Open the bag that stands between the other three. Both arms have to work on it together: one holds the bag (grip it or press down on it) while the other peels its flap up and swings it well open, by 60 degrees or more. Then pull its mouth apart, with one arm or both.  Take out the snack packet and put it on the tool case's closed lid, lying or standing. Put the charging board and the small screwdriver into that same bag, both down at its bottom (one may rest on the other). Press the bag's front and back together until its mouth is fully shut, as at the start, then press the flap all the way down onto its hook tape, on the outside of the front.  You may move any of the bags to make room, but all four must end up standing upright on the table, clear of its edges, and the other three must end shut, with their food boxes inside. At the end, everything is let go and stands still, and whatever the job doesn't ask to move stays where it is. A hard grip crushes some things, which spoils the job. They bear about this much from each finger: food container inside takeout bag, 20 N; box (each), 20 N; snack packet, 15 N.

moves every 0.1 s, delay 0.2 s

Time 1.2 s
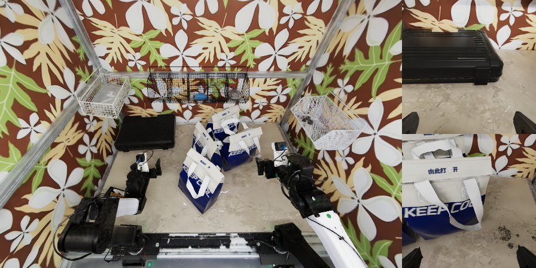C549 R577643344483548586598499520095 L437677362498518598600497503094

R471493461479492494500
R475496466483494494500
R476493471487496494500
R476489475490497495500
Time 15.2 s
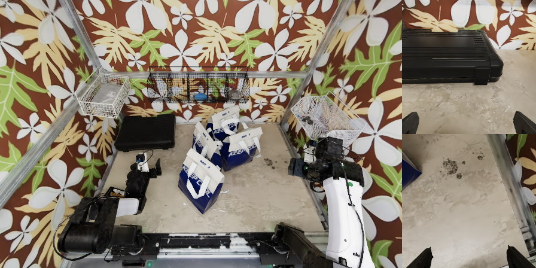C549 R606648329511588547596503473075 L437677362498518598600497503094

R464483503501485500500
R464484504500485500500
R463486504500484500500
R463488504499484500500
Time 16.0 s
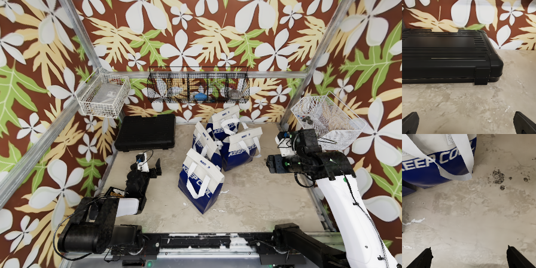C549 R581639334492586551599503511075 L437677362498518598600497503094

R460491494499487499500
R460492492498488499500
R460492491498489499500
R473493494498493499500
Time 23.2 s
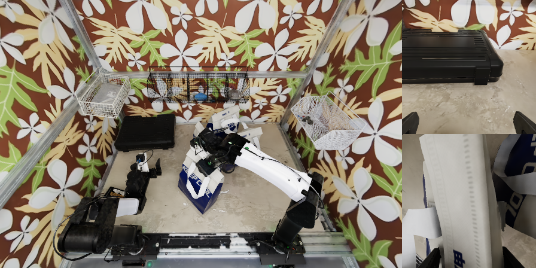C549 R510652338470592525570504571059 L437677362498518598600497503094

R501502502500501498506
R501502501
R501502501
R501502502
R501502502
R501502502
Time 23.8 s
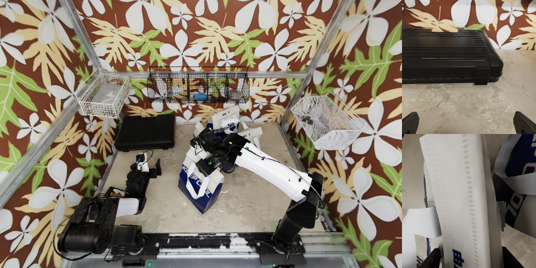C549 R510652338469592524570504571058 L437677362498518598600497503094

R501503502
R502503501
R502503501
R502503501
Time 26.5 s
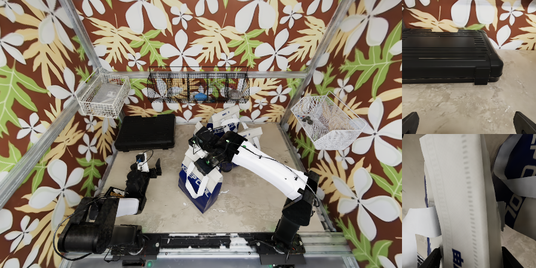C549 R509651338472593524571503571058 L437677362498518598600497503094

R499490498501499503500
R499490498501499503500
R499490498500499503500
R499490498500499503500
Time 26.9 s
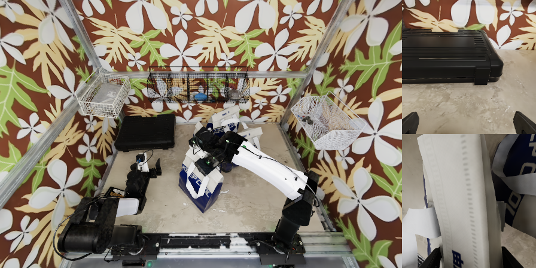C549 R509651338473593525571502570058 L437677362498518598600497503094

R498491497500498503500
R496494496499498504500
R496495496499498504506
R496495497499498504500
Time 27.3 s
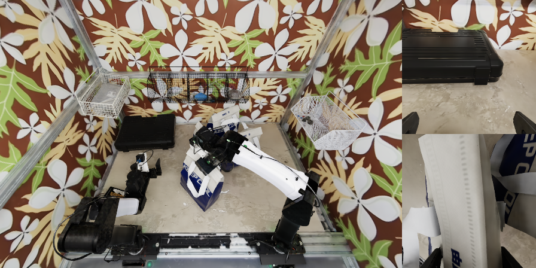C549 R510650339474593526572500570057 L437677362498518598600497503094

R496495497499498504500
R496495497499498504500
R496496497499498503500
R497497498
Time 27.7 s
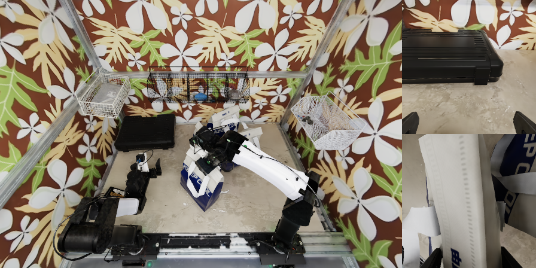C549 R510650338474593526571501570056 L437677362498518598600497503094

R498497499
R498497499
R498498500
R499498500501500501506
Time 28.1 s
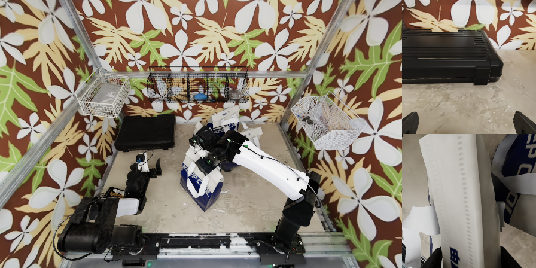C549 R510649338472593525571502571055 L437677362498518598600497503094

hold
hold
hold
hold
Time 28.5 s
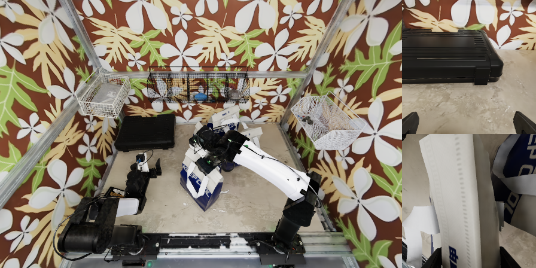C549 R509649338471593525570503571054 L437677362498518598600497503094

hold
hold
hold
hold
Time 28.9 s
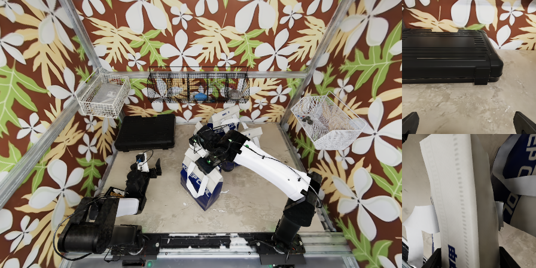C549 R509648338471592525570503571054 L437677362498518598600497503094

R501502500
R501502500499501500506
R501502500
R500501499
R499499498498500501500
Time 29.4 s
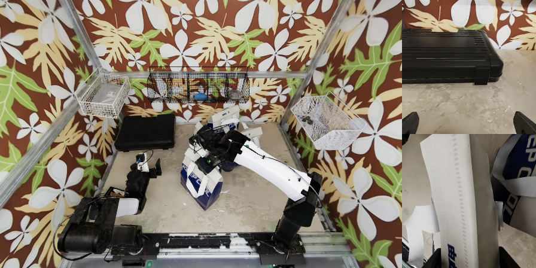C549 R509648338470592525570503571053 L437677362498518598600497503094

R500496494495499503500
R501493491493499505500
R509492480493495506500
R516491469493491506500
R526491463494488505500
R529491465495486505500
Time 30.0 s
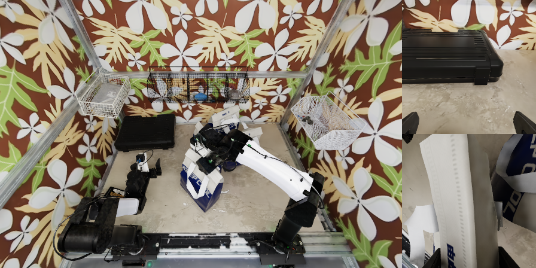C549 R511648336468592521569508572053 L437677362498518598600497503094

R535496474496485503500
R538500480496485501500
R531502486497486500500
R531503489497488499500
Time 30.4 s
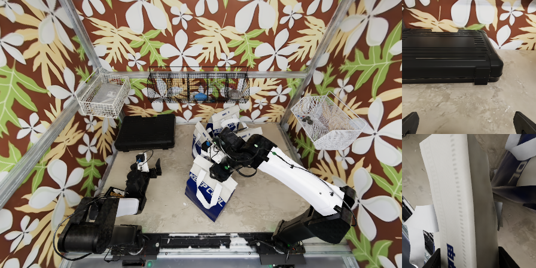C549 R522644327461591515561513578053 L437677362498518598600497503094

R533503490497489499500
R530504491497492499500
R533503492497500500500
R535503493497507501500
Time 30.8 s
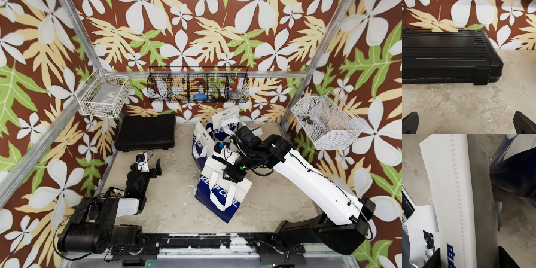C549 R533644326460591513556513582053 L437677362498518598600497503094

R526504494496507501500
R527503497496510501500
R529504499496512501500
R538506500495517500500
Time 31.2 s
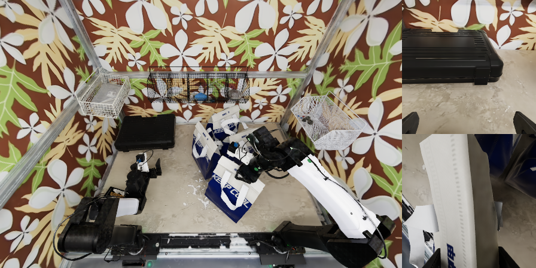C549 R545644326461591517563513577053 L437677362498518598600497503094

R542505500496519500500
R541504498496519501500
R540505499496520501500
R539506499496520501500
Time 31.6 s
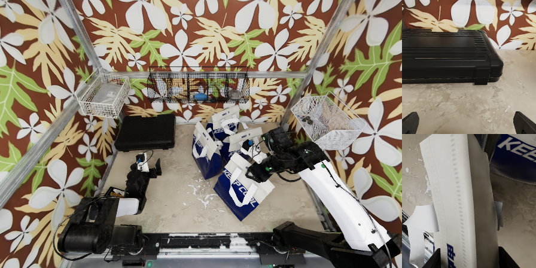C549 R558645327465590524576513563053 L437677362498518598600497503094

R537505499496519501500
R536505499496519502500
R534505499496519502500
R532505498496519503500
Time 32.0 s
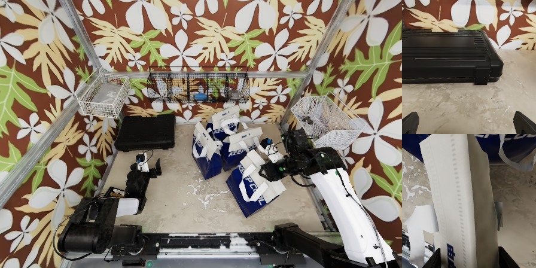C549 R573645328472590532590512542053 L437677362498518598600497503094

R530504498496519503500
R530504499496519503500
R529504499497519503500
R529504499497520503500
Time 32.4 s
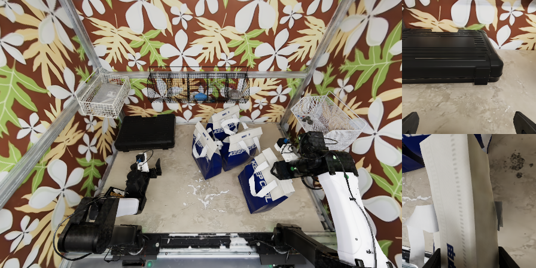C549 R586646328481591538597512520053 L437677362498518598600497503094

R529504499497521503500
R530503500498521503500
R530503502498520502500
R522503503498515502500
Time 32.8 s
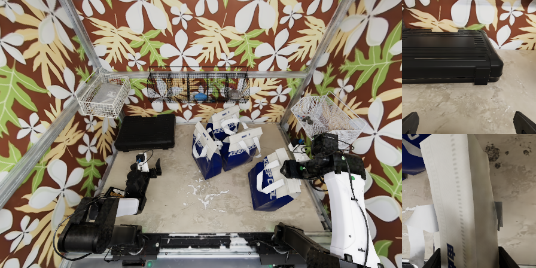C549 R596646327488591540599514498053 L437677362498518598600497503094

R519503504498512502500
R517503504498511502500
R517503504499511502500
R515502505499510501500
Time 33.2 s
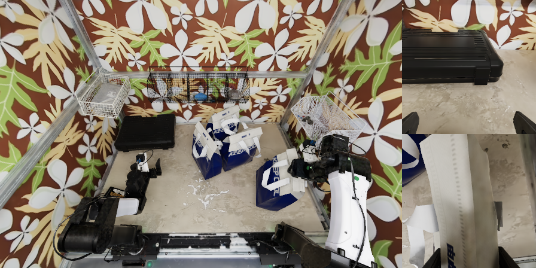C549 R603646326494591542597514482053 L437677362498518598600497503094

R513502505499508501500
R512502505499508502500
R512502504499508502500
R512502504499507501500
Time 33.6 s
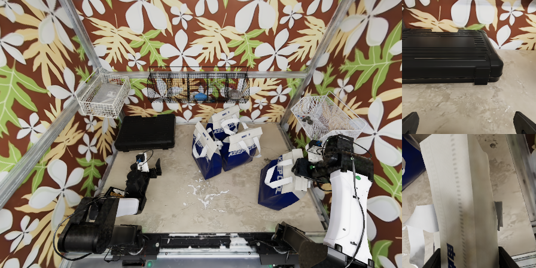C549 R607647326498591542595514473053 L437677362498518598600497503094

R511502504499506501500
R508502505499504501500
R506502505499503502500
R504502504
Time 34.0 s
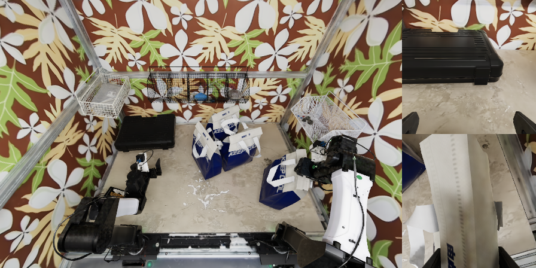C549 R610647326501591542593515467053 L437677362498518598600497503094

R503501504
R502501504
R502501504
R502500504
